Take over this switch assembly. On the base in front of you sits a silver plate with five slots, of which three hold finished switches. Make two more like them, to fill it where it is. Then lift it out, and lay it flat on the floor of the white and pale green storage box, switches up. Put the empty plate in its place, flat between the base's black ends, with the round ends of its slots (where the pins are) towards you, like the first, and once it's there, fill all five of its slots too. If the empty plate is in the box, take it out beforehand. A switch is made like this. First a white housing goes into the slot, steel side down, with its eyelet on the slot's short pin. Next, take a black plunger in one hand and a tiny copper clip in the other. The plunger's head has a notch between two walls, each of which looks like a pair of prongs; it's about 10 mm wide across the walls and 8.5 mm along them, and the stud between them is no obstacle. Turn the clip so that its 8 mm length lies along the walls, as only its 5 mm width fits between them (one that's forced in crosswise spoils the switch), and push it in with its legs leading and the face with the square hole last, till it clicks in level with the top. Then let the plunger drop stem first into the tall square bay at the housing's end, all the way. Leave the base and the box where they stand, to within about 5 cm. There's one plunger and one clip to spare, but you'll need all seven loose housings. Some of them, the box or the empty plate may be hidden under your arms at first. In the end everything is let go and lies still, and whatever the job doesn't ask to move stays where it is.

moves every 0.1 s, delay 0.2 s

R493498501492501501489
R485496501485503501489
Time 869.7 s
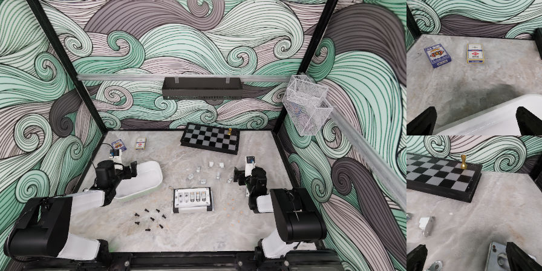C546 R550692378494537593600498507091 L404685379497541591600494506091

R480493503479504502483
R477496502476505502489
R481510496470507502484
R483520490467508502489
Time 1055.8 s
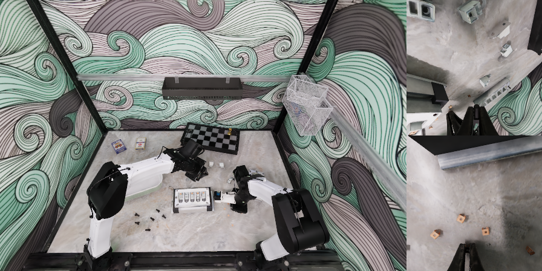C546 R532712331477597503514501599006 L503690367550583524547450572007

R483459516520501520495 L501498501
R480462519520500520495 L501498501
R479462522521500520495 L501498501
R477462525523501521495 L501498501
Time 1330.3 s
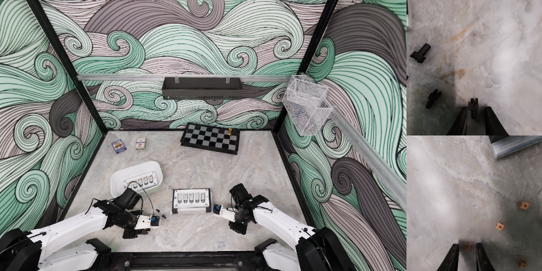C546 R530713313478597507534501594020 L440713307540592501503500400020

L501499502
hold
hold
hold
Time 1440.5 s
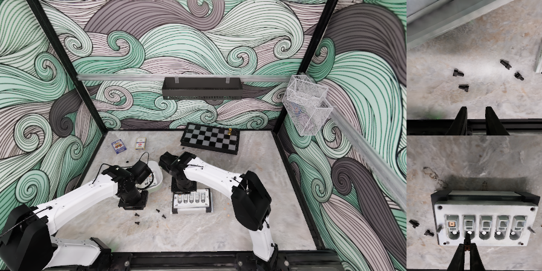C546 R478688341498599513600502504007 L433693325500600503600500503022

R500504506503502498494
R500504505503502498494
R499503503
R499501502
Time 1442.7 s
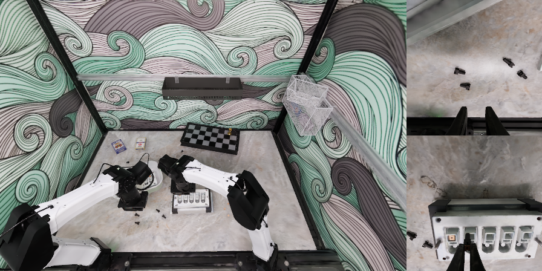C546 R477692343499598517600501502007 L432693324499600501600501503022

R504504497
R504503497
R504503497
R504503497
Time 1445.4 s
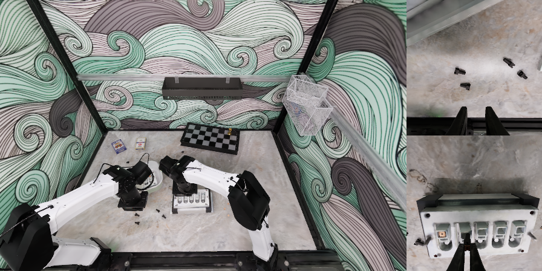C546 R480693341502599515600498502007 L432693324499600501600501503022

R498498502
hold
hold
hold
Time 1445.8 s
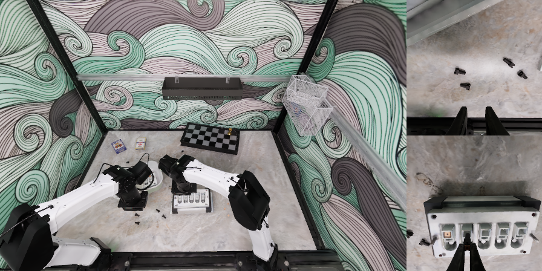C546 R479692342500599516600499502007 L432693324499600501600501503022

hold
R500500500
R499500500
R499501501
R499502501
R500503500
R500504500
R500506500
R500507500
R501507499
R502507498
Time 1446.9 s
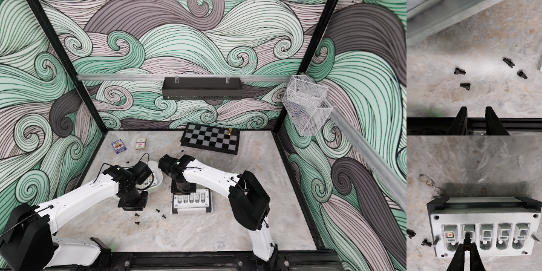C546 R478691343499599517600501502007 L432693324499600501600501503022

R502507498
R503507498
R503507497
R503507498
R503507498
R502505498
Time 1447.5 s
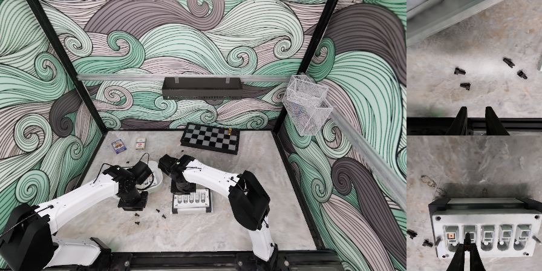C546 R478692343499598517600501502007 L432693324499600501600501503022

R501504499
R500503500
R500502500
hold
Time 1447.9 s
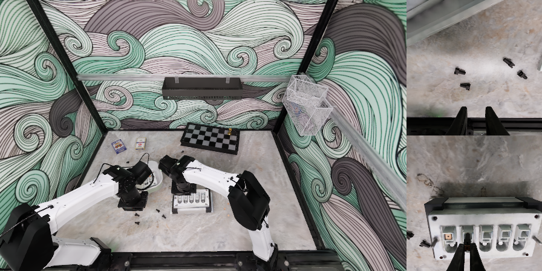C546 R478693342500599517600500502007 L432693324499600501600501503022

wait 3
R500501500
R499501500
R499502500
R499503500
R500503501
R500503500
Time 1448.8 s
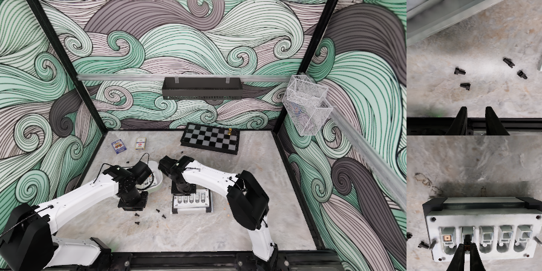C546 R478693342501599516600499502007 L432693324499600501600501503022

R501504500
R501504500
R500504500
R500504500
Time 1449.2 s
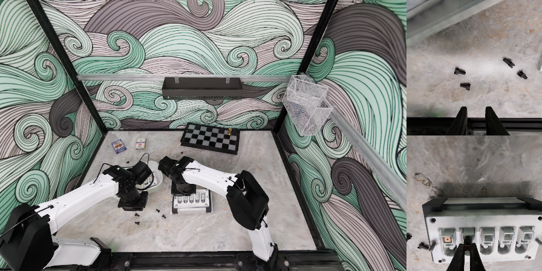C546 R478694342500599517600499502007 L432693324499600501600501503022

R501505500
R501505500
R501506500
R502507499
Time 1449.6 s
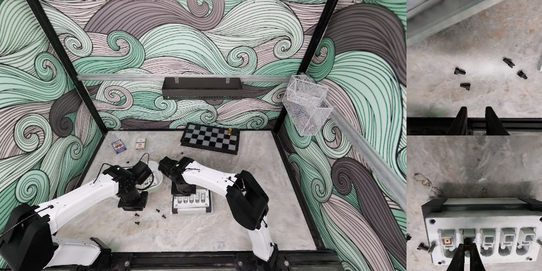C546 R478695342500599517600499502007 L432693324499600501600501503022

R502507499
R502506499
R502506499
R502506499
R502506499
R502506499
R502506499
R502506499
R502506499
R502506499
R502506499
R502506499
R502506499
R503504498
R504501498
R503499498
R501496499
R501496500
R500496500
R500496500
R500496500
R500496500
R500496500
R500496500
R500496501
R499497501
R499498501
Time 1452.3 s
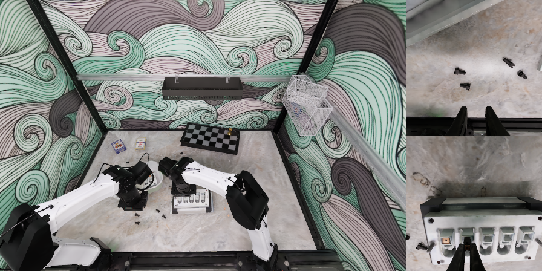C546 R478694342501599516600498502007 L432693324499600501600501503022

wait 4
R500499500
R500501500
hold
R500503499
R500504499
R500504499
R501506499
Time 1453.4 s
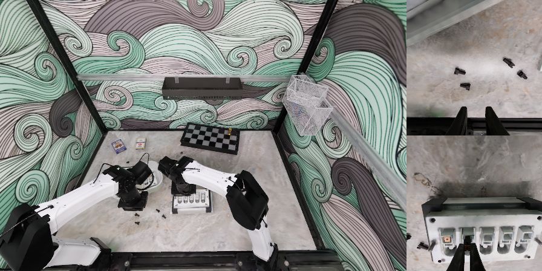C546 R478694342501599517600499502007 L432693324499600501600501503022

R502507498
R502507498
R502508497
R502508498
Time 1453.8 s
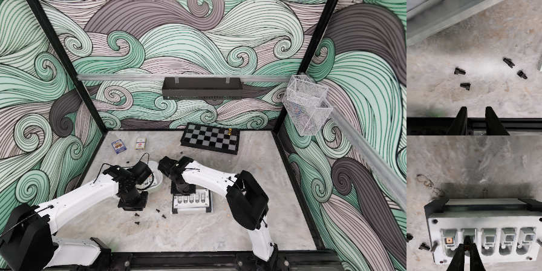C546 R478694342500599517600500502007 L432693324499600501600501503022

R503508498
R503507498
R503507497
R503507497
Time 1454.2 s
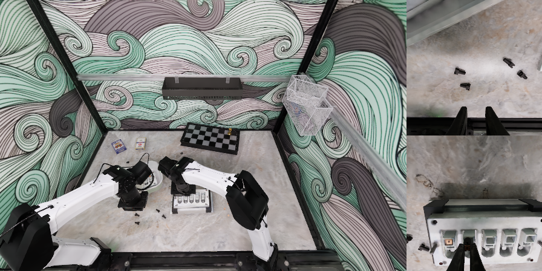C546 R477695342500598517600500502007 L432693324499600501600501503022

R503507497
R503507497
R503507497
R503506497
R502506497
R502506498
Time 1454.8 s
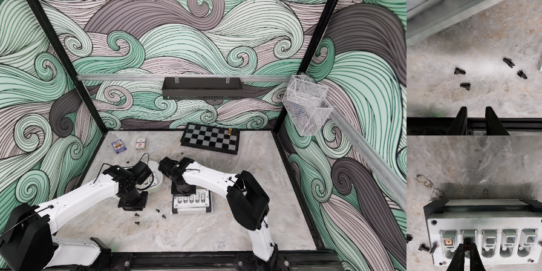C546 R478695342499598518600501502007 L432693324499600501600501503022

R502506498
R503506498
R502506498
R502506498
R502506498
R502506498
R502506498
R504503497
R505501497
R504498497
R504496498
R504496498
R503496497
R503496497
R503496497
R503496497
R503496497
R503496497
R500496500
R498496501
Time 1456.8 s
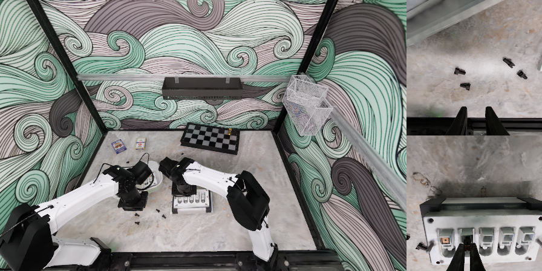C546 R479695341501599517600499502007 L432693324499600501600501503022

R498497502
R497498502
R497498503
R497498503
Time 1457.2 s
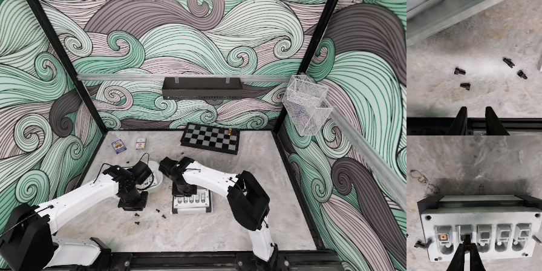C546 R479694341502599516600498502007 L432693324499600501600501503022

R497499502
R498500502
R499500502
R499500502
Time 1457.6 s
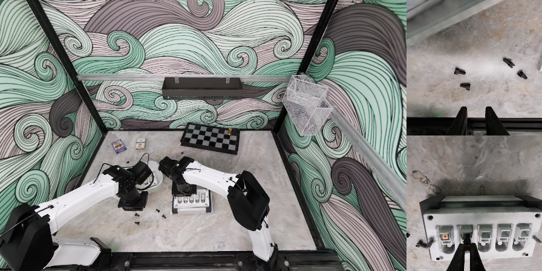C546 R479694341501599516600499502007 L432693324499600501600501503022

R499500501
hold
hold
hold
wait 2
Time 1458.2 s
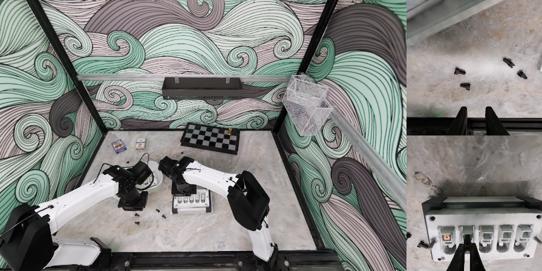C546 R478694342500599517600499503007 L432693324499600501600501503022

R500501501
R500501502
R500502501
R500503501
R500504501
R500505501
R501506500
R502507500
R502507499
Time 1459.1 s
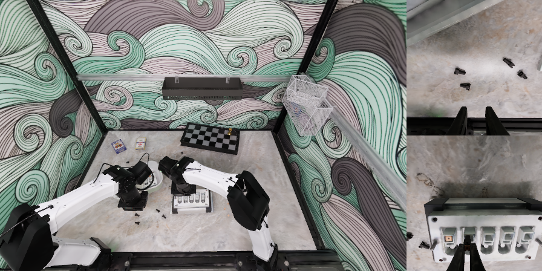C546 R478694342499598517600500503007 L432693324499600501600501503022

R503508499
R503508499
R503509499
R503508499
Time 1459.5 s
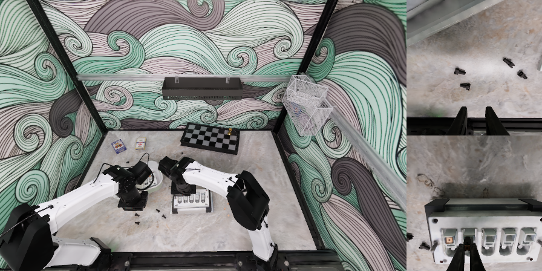C546 R477694342499598518600500503007 L432693324499600501600501503022

R503507499
R504507498
R504507498
R504507498
R504506498
R504506498
R504506498
R504506498
R504506498
R504506498
R504506498
R504506498
R505504497
R506501497
R505499497
R504496498
R503496499
R503496499
R503496499
R503496499
R503496499
R503496499
R503496499
R500496500
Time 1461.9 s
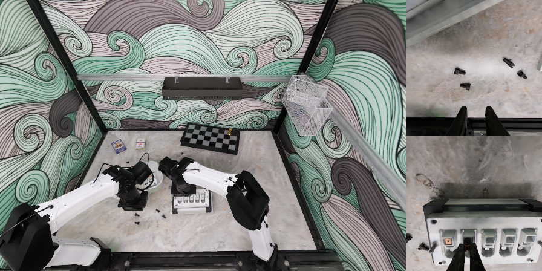C546 R478695342500599517600499503007 L432693324499600501600501503022

R498496501
R497497501
R497498502
R498499501
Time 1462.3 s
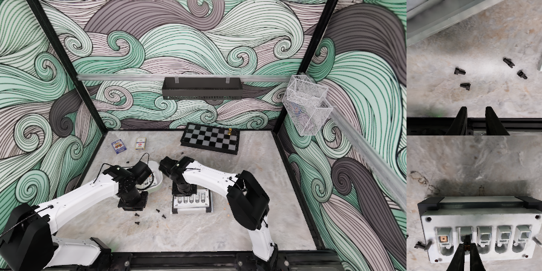C546 R479694342501599516600498502007 L432693324499600501600501503022

R498499501
R498499501
R498499501
R498499501
R498499501
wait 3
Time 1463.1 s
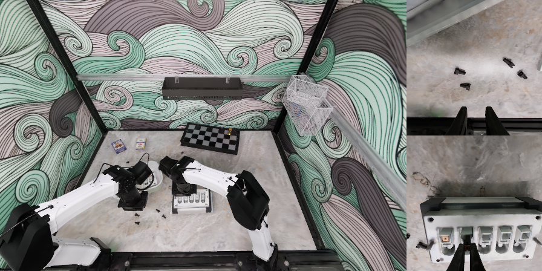C546 R479694342501599516600499502007 L432693324499600501600501503022

hold
R499500499
R499500499
R499501498
R500502499
R500503499
R501504499
R502505498
R502506498
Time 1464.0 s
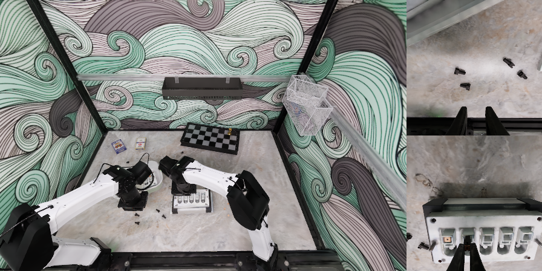C546 R478694342500599517600500502007 L432693324499600501600501503022

R503507498
R503508497
R504509497
R505510496
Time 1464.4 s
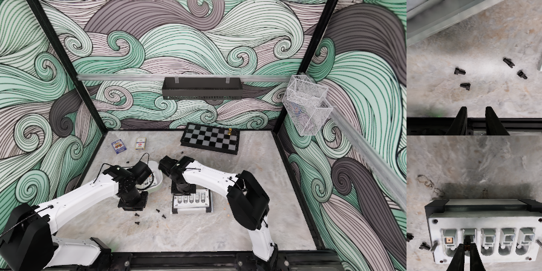C546 R478694343499598517600500502007 L432693324499600501600501503022

R505510496
R505509496
R505508496
R505508496
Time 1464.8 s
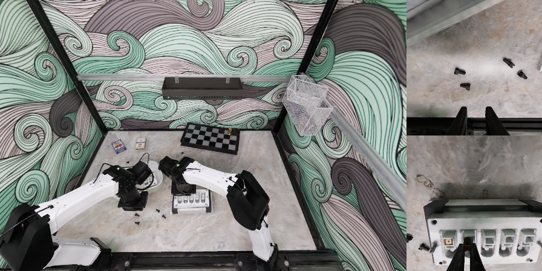C546 R478694343499598518600500502007 L432693324499600501600501503022

R505508496
R504507497
R505507496
R504506497
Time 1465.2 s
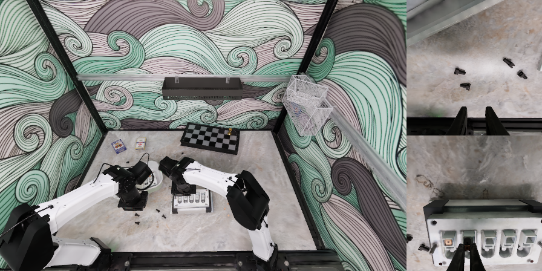C546 R478695343499598518600501502007 L432693324499600501600501503022

R504506498
R503506498
R503506498
R503506497
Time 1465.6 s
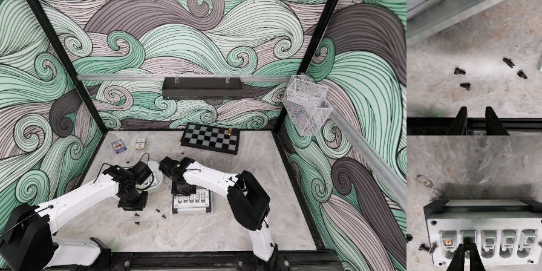C546 R478695343499598518600501502007 L432693324499600501600501503022

R503506498
R503506498
R503506498
R503506498
R503506498
R503506498
R504503497
R505501496
R505498496
R504496496
R504496496
R504496496
R504496496
R504496496
R504496496
R502496497
R499496501
R499496501
R499496501
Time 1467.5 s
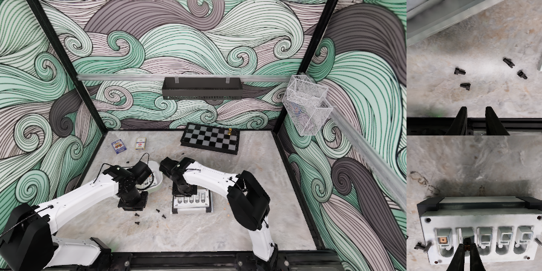C546 R479695341501599516600499502007 L432693324499600501600501503022

R499497501
R498498501
R497498502
R497498502
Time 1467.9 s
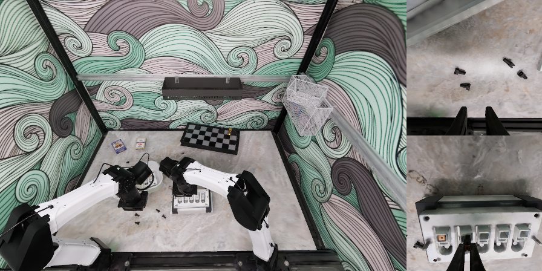C546 R480694341502599516600498502007 L432693324499600501600501503022

R497498502
R497498502
R497498502
R497498502
R497498502
R497499502
R498499501
R498500501
R498500501
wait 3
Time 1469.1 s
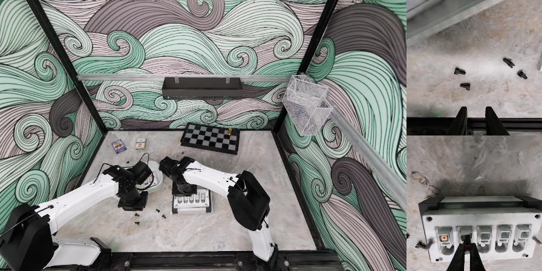C546 R479694342501599516600499502007 L432693324499600502600501503022

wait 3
R499500501
R498500502
R498500502
hold
R500502500
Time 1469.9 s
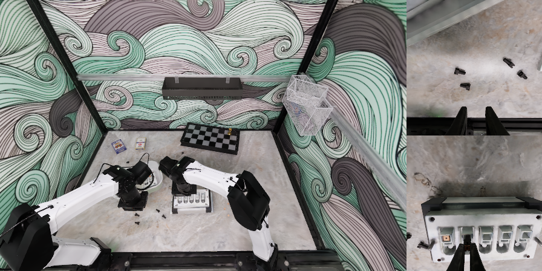C546 R478693342500598517600500502007 L432693324499600502600501503022

R501503500
R501503500
R501503499
R501503499
R501502499
hold
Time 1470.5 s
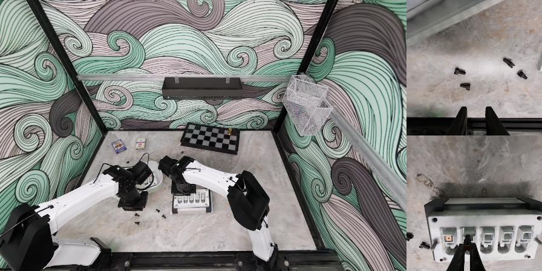C546 R478693342500599517600500502007 L432693324499600502600501503022

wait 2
R501500500
hold
R502500500
R503501501
R503502500
R503503500
R503504500
R504504500
R504506500
R504506500
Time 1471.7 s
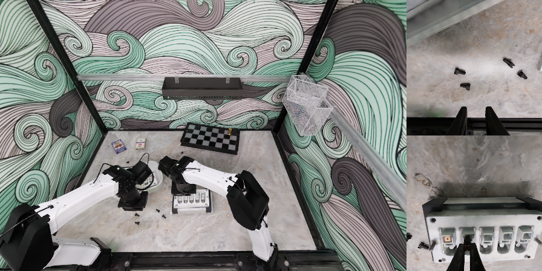C546 R478694342500599517600499502007 L432693324499600502600501503022

R503506500
R503506500
R503506500
R503507500
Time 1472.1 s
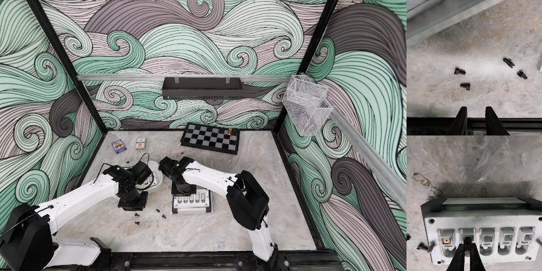C546 R478695342500599517600499502007 L432693324499600502600501503022

R503506500
R503505500
R504505500
R504505500
